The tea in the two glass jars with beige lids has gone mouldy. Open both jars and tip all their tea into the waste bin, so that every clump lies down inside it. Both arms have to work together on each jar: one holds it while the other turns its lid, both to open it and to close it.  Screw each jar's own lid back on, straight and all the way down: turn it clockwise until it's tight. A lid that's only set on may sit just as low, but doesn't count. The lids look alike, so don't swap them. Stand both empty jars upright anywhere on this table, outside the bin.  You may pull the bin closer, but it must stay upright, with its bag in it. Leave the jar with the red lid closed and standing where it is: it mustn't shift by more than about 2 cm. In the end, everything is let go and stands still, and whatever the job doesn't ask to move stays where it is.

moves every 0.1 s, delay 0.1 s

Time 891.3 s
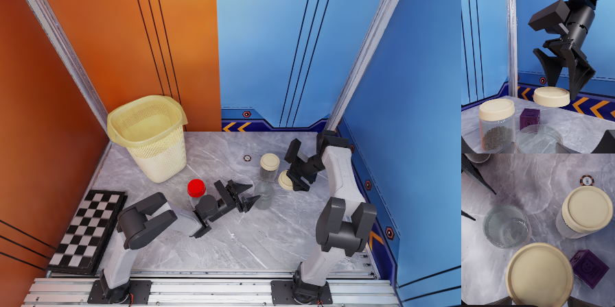C550 R563681367455586523545500589067 L524686363586482548549500413051

R500500500 L496525502495498506500
L496525502495498506500
L496524501495498505500
L497523501496498505500
L497522500496499505500
L497521501496498504500
L497518501497498504500
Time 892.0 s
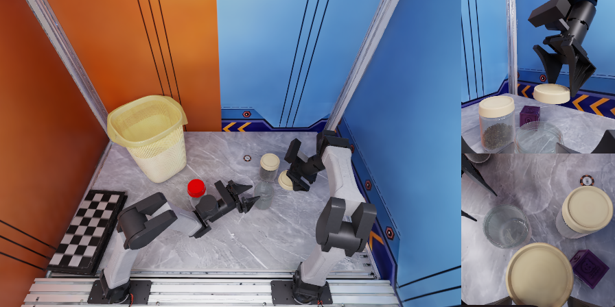C550 R563681367455586523545500589067 L524688363586485548549500413051

L498513501498499502500
L499505501
hold
L500497500
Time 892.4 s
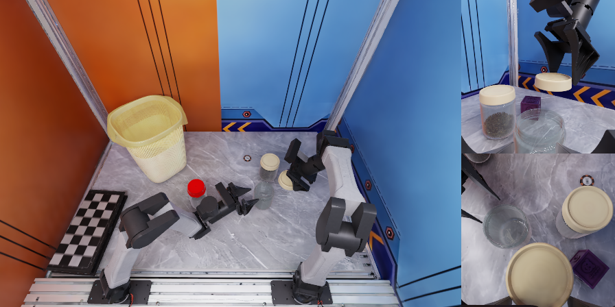C550 R563681367455586523545500589067 L523692363586489549550499413051

L500496501
L500497501
L500497500
L501497500
L500497500
L500497500
L500497500
L501497500
L500497500
L501498499
hold
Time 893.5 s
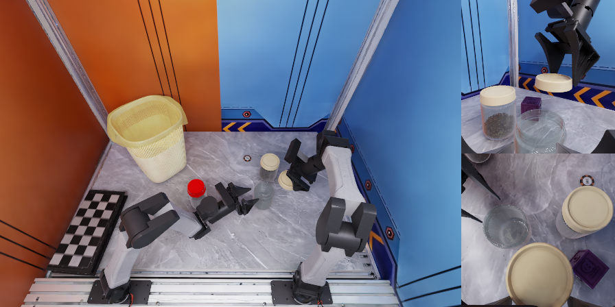C550 R563681367455586523545500590067 L523692363586488549550499413051

hold
hold
hold
L500500501
L500501501
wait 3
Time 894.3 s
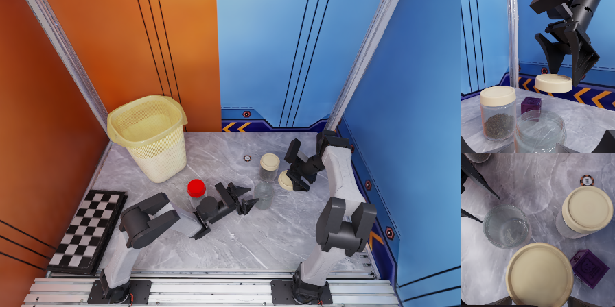C550 R563681367455586523545500590067 L523692363586488549550499413051

hold
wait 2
L500504499499500502524
L500509498498499504524
L500518496496498507513
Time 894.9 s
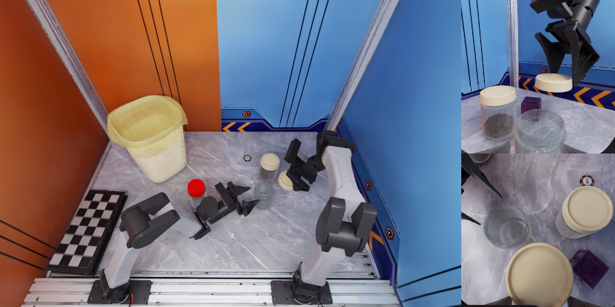C550 R563681367455586523545500590067 L523692363586488550550499413076

L499525496494497510500
L500527495494497510500
L500528494494497511500
L499527495494497510500
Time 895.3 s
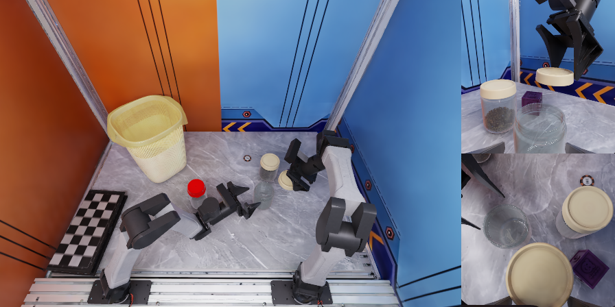C550 R563681367455586523545500590067 L523695362585493552552499414075

L498527495494498511500
L498526496495498510500
L498524496495498509500
L499522495496498509500
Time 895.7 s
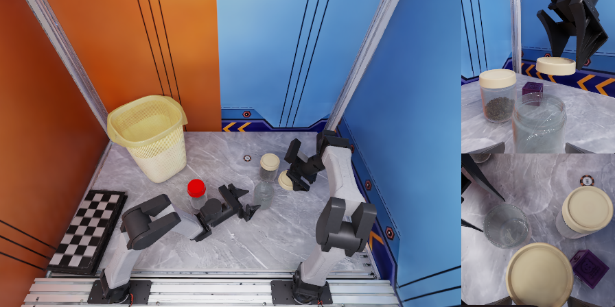C550 R563681367455586523545500590067 L523700362584499553553498415075

L499522495496498509500
L499522495496499509500
L499519496497499508500
L499516497497499507500
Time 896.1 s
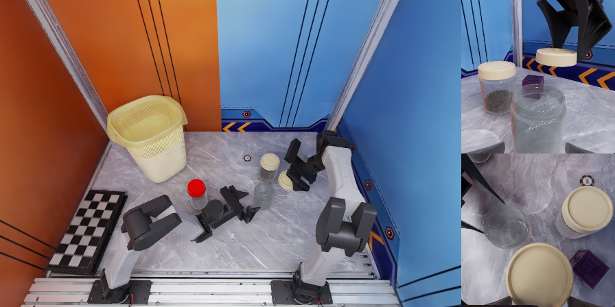C550 R563681367455586523545500590067 L523703361584503554554498416075

L499512497498499506500
L500510497498500505500
L500509497499500505500
L500508497499500504500
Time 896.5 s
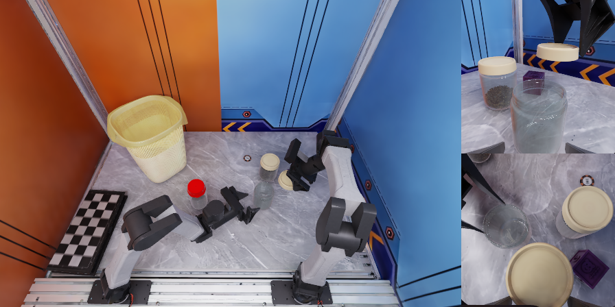C550 R563681367455586523545500590067 L523704361584506555555498416075

L500507498499500504500
L500504499
hold
hold
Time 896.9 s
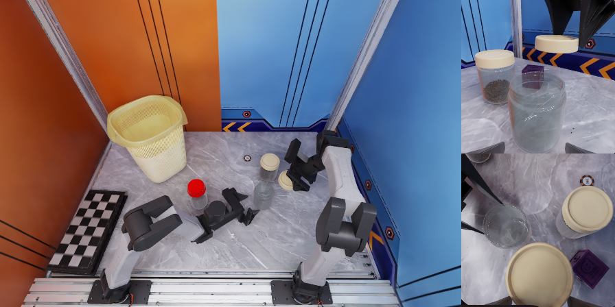C550 R563681367455586523545500590067 L522707360583510555555500416075

L501496501
L501495501
L501495501
L501495501
L501495501
L501495501
L501495501
L501496501
L501496501
L501496501
L501496500
L501497500
L500497500
L500497500
L500497500
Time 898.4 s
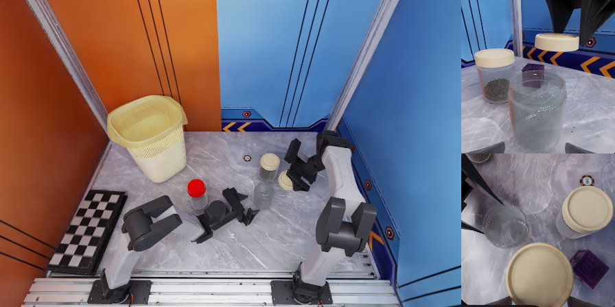C550 R563681367455586523545500590067 L523707360583510555555500416075

L500498500
L502497501501500498500
L504497502
L507497503502500497500
L509498504503500496500
L509502504503500496500
L507508503502500497500
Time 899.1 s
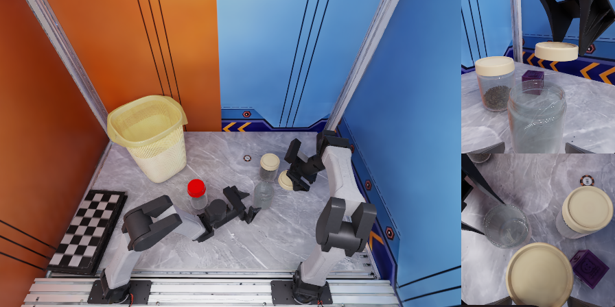C550 R563681367455586523545500590067 L525703362584504555555500416075

L506513502
L504513500
L503510500
L501510499
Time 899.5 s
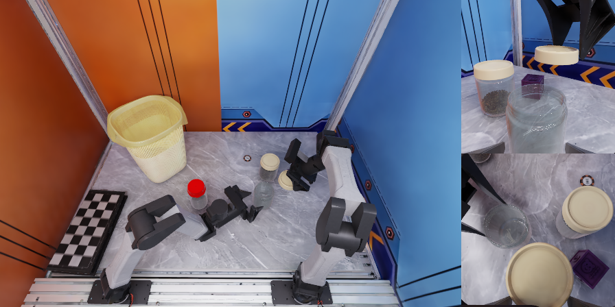C550 R563681367455586523545500590067 L526703362584503555555500416075

L501511499
L500512499
L501512499
L500511499
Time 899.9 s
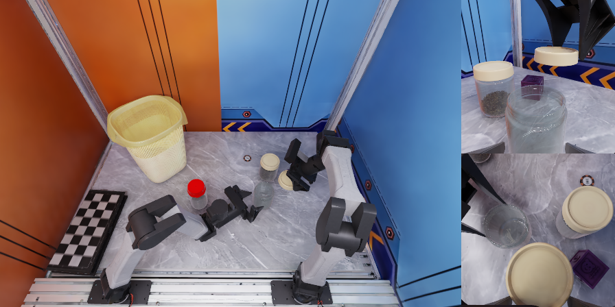C550 R563681367455586523545500590067 L527705362584503555555500416075

L500506499
hold
hold
hold
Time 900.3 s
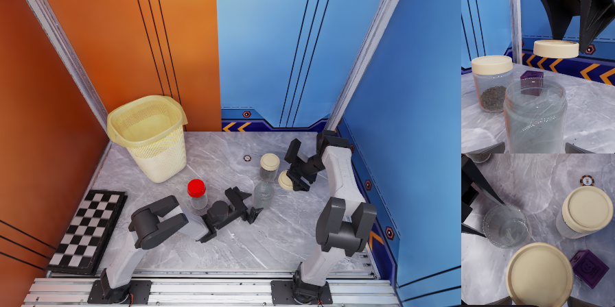C550 R563681367455586523545500590067 L527706362584503555555500416075

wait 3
L501501500
L502501501501500499500
L505501503
L506501504501500498500
L507501505502500498500
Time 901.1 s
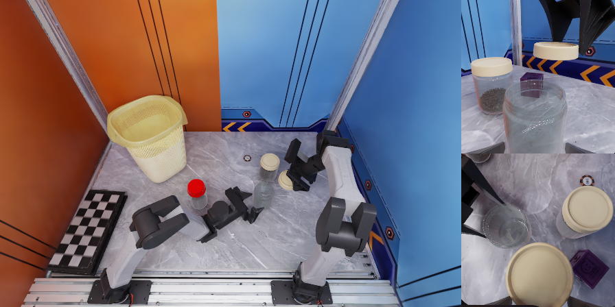C550 R563681367455586523545500590067 L528706363584501555555500416075

L507500505
L506500505
L505499504501500498500
L503500502
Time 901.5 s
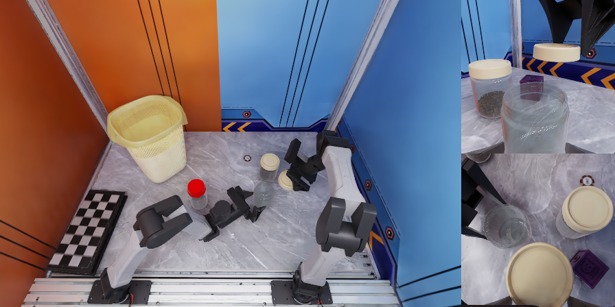C550 R563681367455586523545500590067 L530706364583500555555500417075

hold
hold
hold
hold
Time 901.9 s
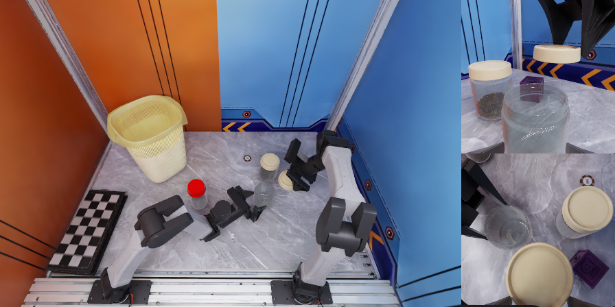C550 R563681367455586523545500590067 L530706364583499555555500417075

L500501500500500500494
L500501500500500500494
L500500500500500500494
L500500500500500500505
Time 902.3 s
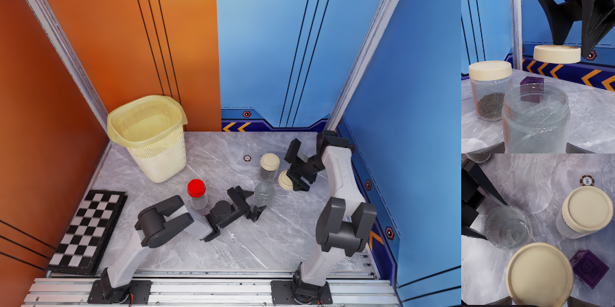C550 R563681367455586523545500590067 L530706364583498555555500417073

hold
L500500500500501500490
hold
hold
hold
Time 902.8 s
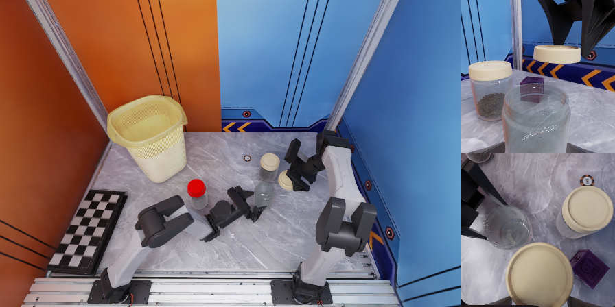C550 R563681367455586523545500590067 L530706364583498555555500417073

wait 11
L501503499
L501505499
L501505500
L500505500
L499505500
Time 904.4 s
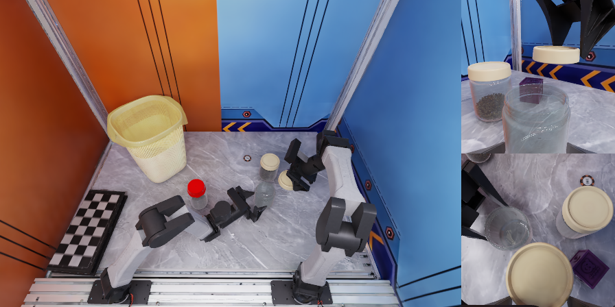C550 R563681367455586523545500590067 L530706364584497555555500416072

L499505500
L499505500
L499505500
L499505500
L499505500
L499505499
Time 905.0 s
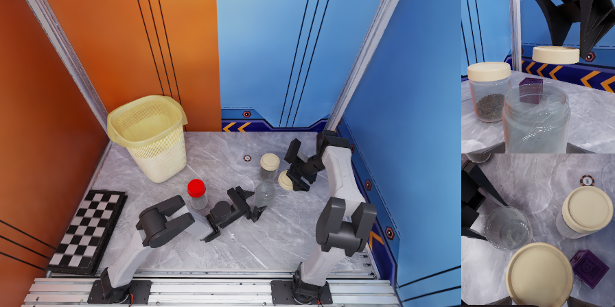C550 R563681367455586523545500590067 L531706364584497555555500416072

L499505499
L499505499
L499505500
L499505500
L499505500
L499505500
L499504500
L499504499
L500504499
L499504500
L499504500
L499504500
L500504499
L499504500
L499504500
L499504500
R495500499500498500490 L499504499
R490500499500496500490 L499504500
R479499497500490500490 L499504500
R468499495500484500490 L499504500
R461499494500481500490 L500504499
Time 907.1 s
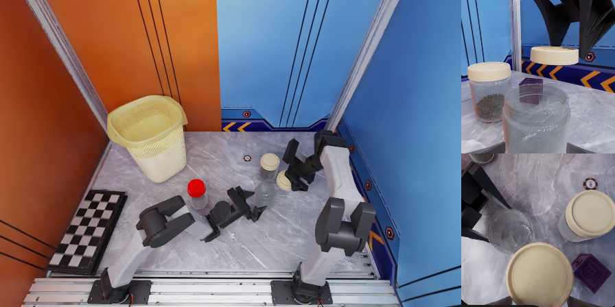C550 R558681367453586519538500592066 L531706364584497555555500416072

R463498494501481500490 L500504500
R470498496501484500490 L499503500
R476498498501487501490 L499503500
R481499499501489501490 L500503499
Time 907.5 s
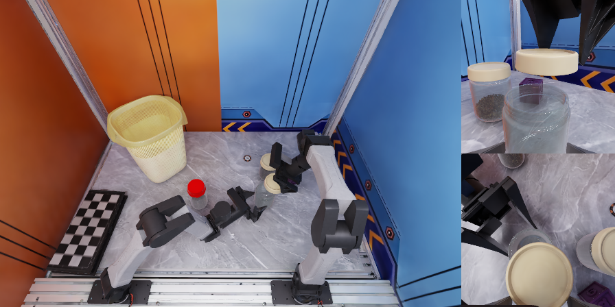C550 R547682365451587510521500598066 L531706364584497555555500416072

R483500501501491501490 L500503500
R485501501501492501490 L499503500
R488501502500494501490 L499503500
R491503502500495501490 L499503500
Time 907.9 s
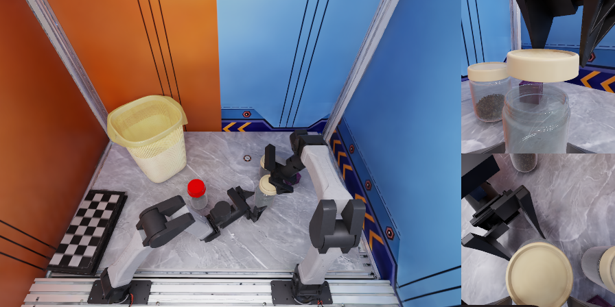C550 R543682364451587507514500599066 L531706364584497555555500416072

R493506503500496501490 L499503500
R493507503501496501490 L499503500
R494508503500497501490 L500503499
R495510503 L500503499
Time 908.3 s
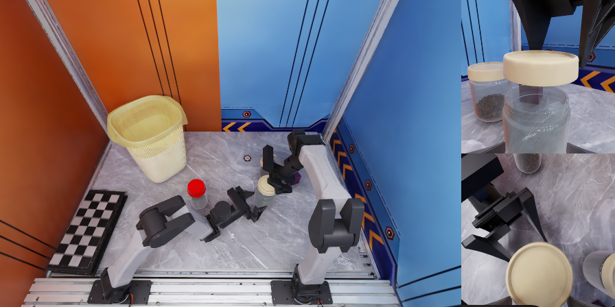C550 R542682364451587506512500599066 L531706364584497555555500416072

R496510503 L500503499
R496510503 L499503500
R496508504 L499503500
R496507505 L499503500
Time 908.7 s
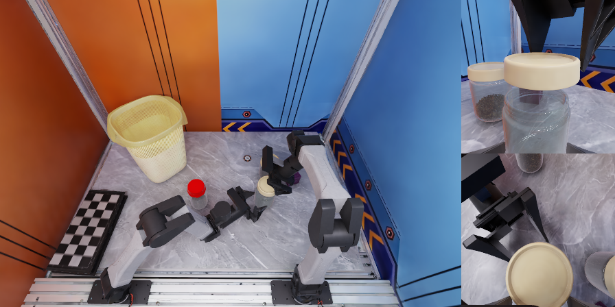C550 R542683364451587505512501599066 L531706364584497555555500416072

R496507505 L500503500
R496507505 L499503500
R496506505 L499503500
R497504504 L500503499
R498501503 L500503499
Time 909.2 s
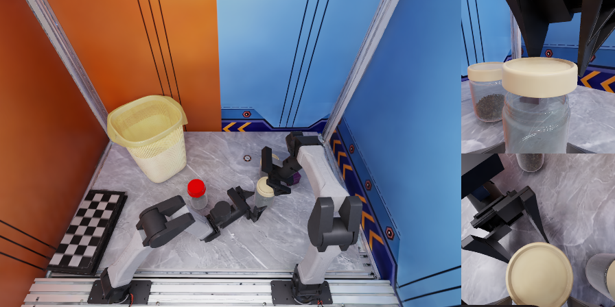C550 R542684365450587505510501599066 L531706364584497555555500416072

L500503500
L499503500
L499503500
L499503500
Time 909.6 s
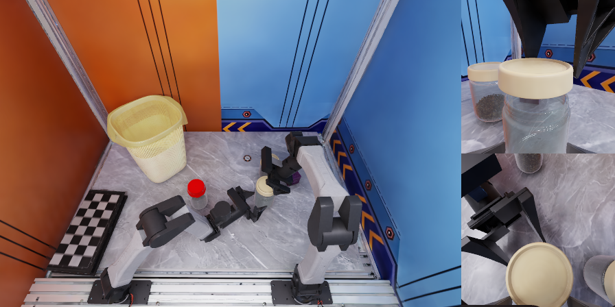C550 R541685365450586505510500599066 L531706364584497555555500416072

L500503499
R501501499 L500504499
R501503498 L500505499500500500490
R502506499 L500505500
R502508499 L500505500
R502505501 L499505500
R502504502 L499505500
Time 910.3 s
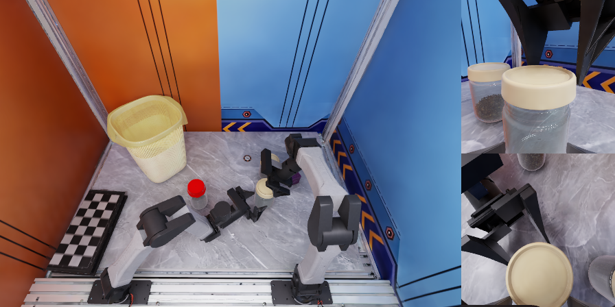C550 R541688364450586503510502600066 L531706364584496555555500416072

R501503504 L499505500
R501505503 L499505499
R502505502 L499505499
R502505500 L499505499
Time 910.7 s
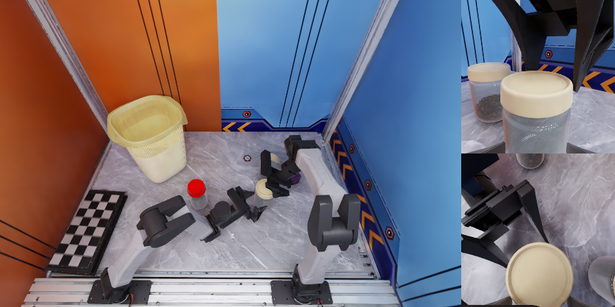C550 R541690365450586504510500600066 L531706364584496555555500416072

R502502500 L499505500
R502502500 L499505500
R501502500 L499505500
R501502500 L500505499
R501502500 L500505499
R501502500 L499505499
R501502500 L499505500
R501502500 L499505500
R501503500 L500505500
R501504500 L500505500
R501507500 L500505500
R501510500 L500505500
R501511500 L500505500
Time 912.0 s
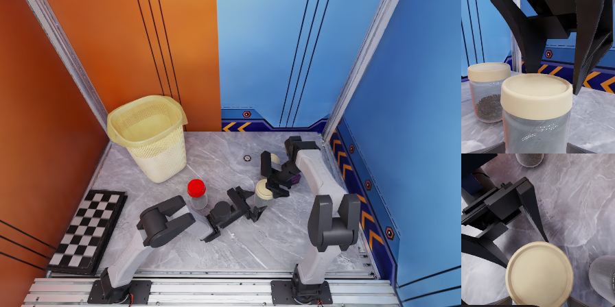C550 R542690365450586505510500600066 L531706364584496555555500416072

R501512500 L500505499
R501512500 L500505499
R501512500 L500505500
R500512500 L500505500
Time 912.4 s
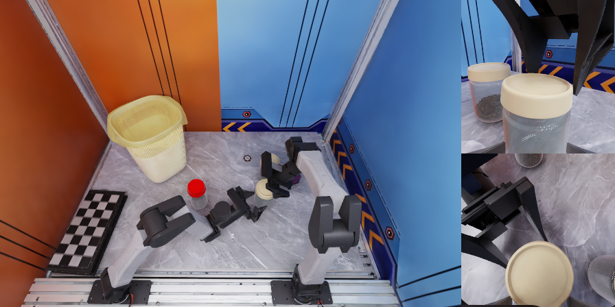C550 R542690365449586506510499599066 L531706364584496555555500416072

R500512500 L500505500
R500512500 L500505500
R501512500 L500505500
R500512500 L500505500
R501512500 L500505500
R501512501499495499490 L500505500
R501512502499491499490 L500505500
R500512504499486499490 L500505500
R500512505499483499490 L500505500
R500512505499481499490 L500505499
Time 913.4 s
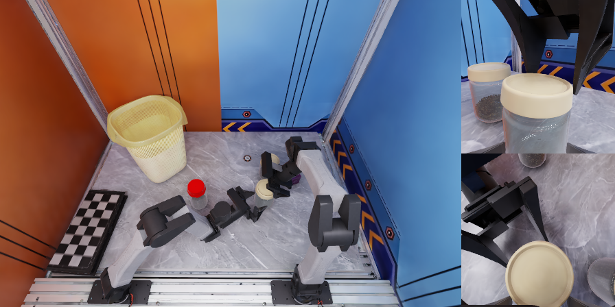C550 R542690365449586503503499600066 L531706365584496555555500416072

R500512505499480499490 L500505499
R500512504499484499490 L500505499
R500512503499488499490 L500505500
R500512502499492499490 L500505499
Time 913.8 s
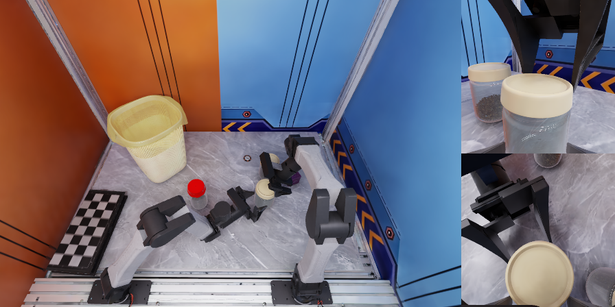C550 R542690366449586497491498600066 L531706365584496555555500416072

R500512501499494499490 L500505499
R500512501499495499490 L500505500
R500512501499495499490 L500505500
R500512501498495499490 L500505500
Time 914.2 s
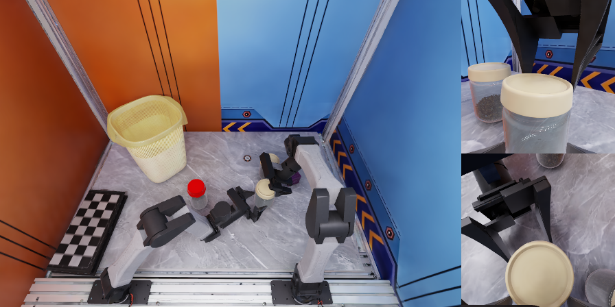C550 R542690366449586496490498599066 L531706365584496555555500416072

R500512501498495499490 L500505499
R500512500498501499490 L500505499
R500512498498507499490 L500505499
R500512497498512499490 L500505500
R500512496498517499490 L500505500
R499512495497520500490 L500505500
R499512494496522500490 L500505499
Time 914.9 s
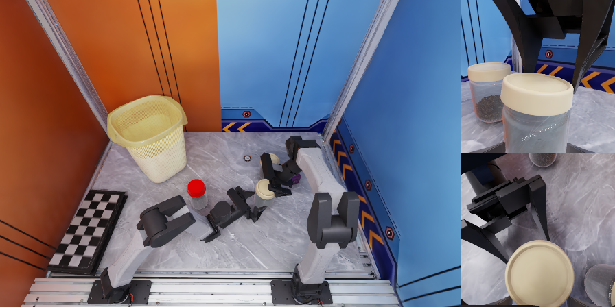C550 R542690366449586504501495600066 L531706365584496555555500416072

R498512494495522500490 L500505499
R498512494495522500490 L500505499
R497512494495523500490 L500505500
R497511494495524500490 L500505500
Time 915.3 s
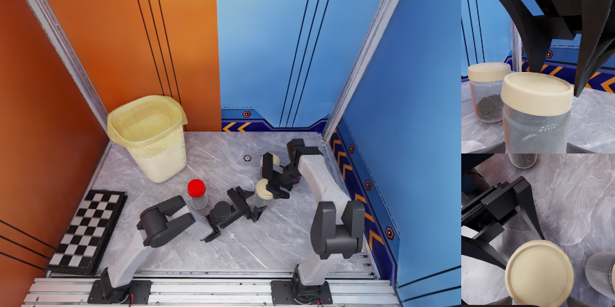C550 R542690364449585514519495598066 L531706365584496555555500416072

R496511494494524499490 L500505500
R496511494494524499490 L500505499
R497511496495519499490 L500505499
R497511497495513500490 L500505499
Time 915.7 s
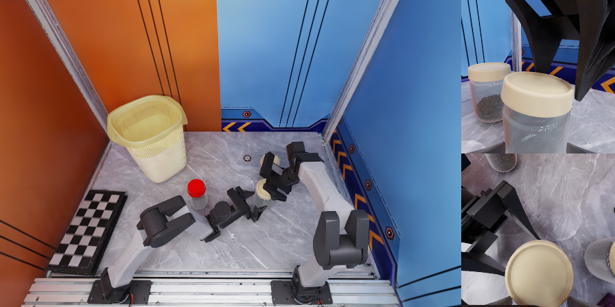C550 R541690363453585523537496593066 L531706365584496555555500416072

R497511498495509500490 L500505500
R498511498496506500490 L500505499
R498511499496505499490 L500505499
R498511499496504499490 L500505499
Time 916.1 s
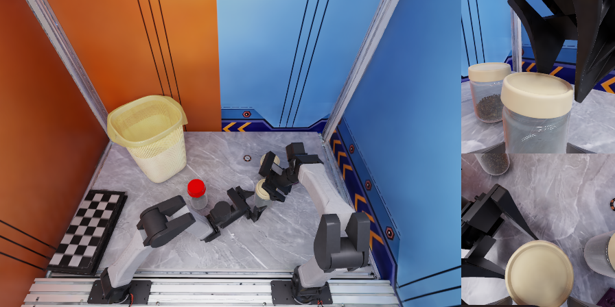C550 R541690363453585524540496592066 L531706365584496555555500416072

R499511499496504499490 L500505500
R499511499496504499490 L500505500
R499511500496499499490 L500505499
R500511501496494499490 L500505499
R500511502496489499490 L500505499
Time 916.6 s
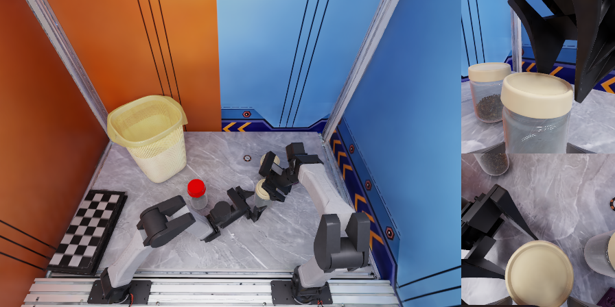C550 R541690363453585524540497592066 L531706365583496555555500417072

R500511503496485498490 L500505500
R501511503497482498490 L500505499
R502511501497481498490 L501505498
R502511501497480499490 L501505497
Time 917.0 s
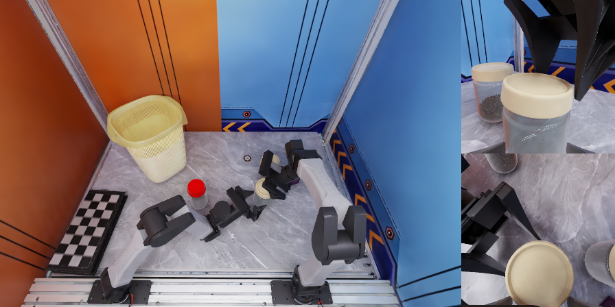C550 R541690365451585517528497596066 L530706366583496556556500417072

R502511501497479498490 L501505497
R502511500498484499490 L501505497
R501511499498489499490 L501505497
R501512498498493499490 L501505497
